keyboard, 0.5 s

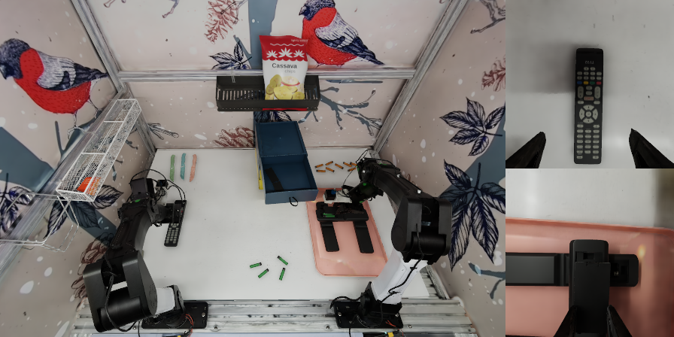R 323 795 457, -41 91 3, -3 -4 100, 30. L -320 772 424, 1 90 44, 100 -1 0, 80. Camera 880, -1 77 64, 100 1 0

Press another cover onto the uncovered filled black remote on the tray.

R> a1 f13 x7
